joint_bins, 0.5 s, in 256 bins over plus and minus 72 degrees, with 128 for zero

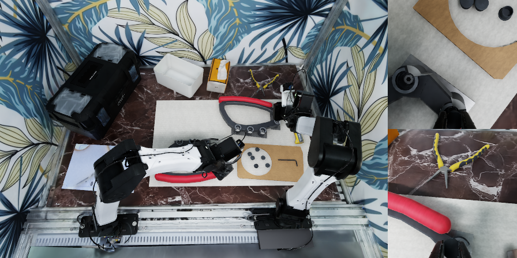R joints -14 102 48 15 -15 -11, 449 -372 73, 78 7 -62, 8 -100 -1, 17. L joints -68 112 77 -29 -6 -11, 191 -111 56, 23 -34 -91, -82 -57 0, 17. Camera -114 6 887, 49 -1 -87, -4 -100 -1

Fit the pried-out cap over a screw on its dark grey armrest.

128 128 128 128 128 128 32 128 128 128 128 128 128 26
